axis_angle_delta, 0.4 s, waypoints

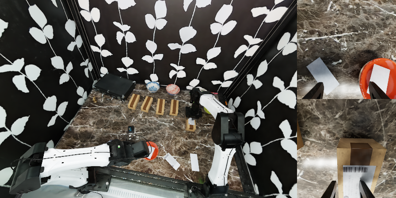R 409 -257 57, 2 0 -100, -9 -100 0, 32. L 175 95 103, 56 -8 -82, 2 -99 11, 69. Camera -61 19 797, 64 2 -77, 7 -100 3

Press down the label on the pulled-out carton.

right position: 0.2 0.0 2.1; rotation: 0.14 -0.99 0.00 2.7; gripper: 3.1
left position: -0.4 4.2 -3.5; rotation: -0.07 0.78 0.63 18.4; gripper: 7.0
